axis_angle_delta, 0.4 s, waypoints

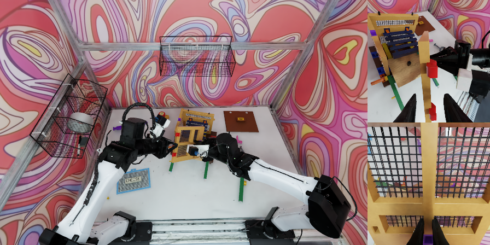R 314 4 222, 63 67 -39, 65 -19 73, 12. L 264 109 301, 43 -72 -54, -65 -66 37, 34. Camera -119 63 905, 63 -1 -77, -2 -100 -1

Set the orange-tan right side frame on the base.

right position: 0.0 0.0 -0.2; rotation: -0.50 0.59 -0.64 0.5; gripper: 0.0
left position: 0.9 -1.3 -2.0; rotation: 0.33 0.89 0.30 1.5; gripper: 3.4
